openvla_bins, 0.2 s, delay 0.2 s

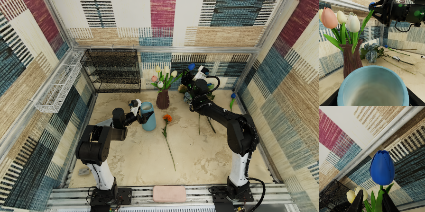R 158 -200 872, -20 -84 50, 67 25 69, 27. L -69 14 878, 81 -46 36, 58 63 -52, 77. Camera 884, 0 -62 -78

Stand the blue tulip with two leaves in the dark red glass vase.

128 126 130 128 128 129 72 128 128 128 128 128 128 97
